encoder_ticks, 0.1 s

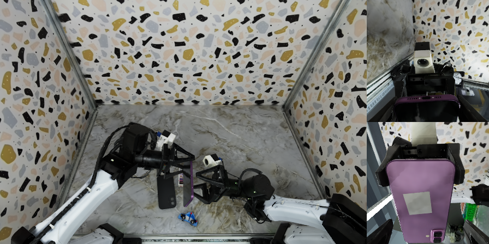R joints 50 73 20 74 -38 108, 130 16 290, 0 96 28, -7 28 -96, 92. L joints -28 64 54 -21 56 -66, 192 42 300, 3 -96 -28, 3 -28 96, 72. Camera -138 62 889, 65 -1 -76, 0 -100 1
2623,2881,2275,2887,1615,3275,92,1727,2774,2667,1805,2684,1299,72

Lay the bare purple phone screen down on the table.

2638,2895,2310,2871,1635,3277,93,1727,2774,2667,1806,2684,1299,61
